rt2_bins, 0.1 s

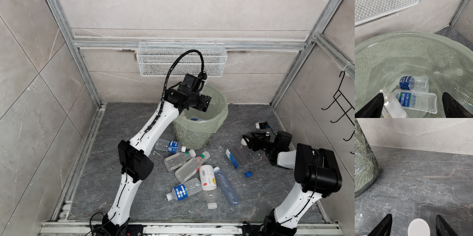R 446 -321 74, 81 45 -37, 43 -89 -12, 58. L 495 -35 292, 65 -43 -63, -53 -85 3, 77. Camera -115 74 874, 65 -1 -76, 0 -100 1

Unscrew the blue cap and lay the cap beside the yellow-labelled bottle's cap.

0 126 128 130 127 129 127 91 126 129 134 124 127 127 37
